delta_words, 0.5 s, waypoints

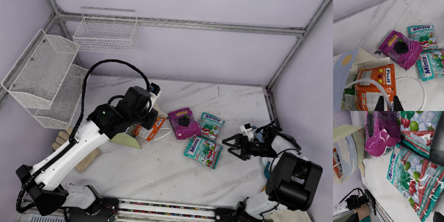R 288 826 356, -80 51 31, 50 86 -12, 81. L -43 638 407, 39 73 57, 83 -1 -56, 8. Camera 942, 1 84 55, 100 -2 0

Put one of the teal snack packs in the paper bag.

R right 13 down 40 near 22 tipnear 1 cw 5 tipleft 10 open 1 L right 0 close 4
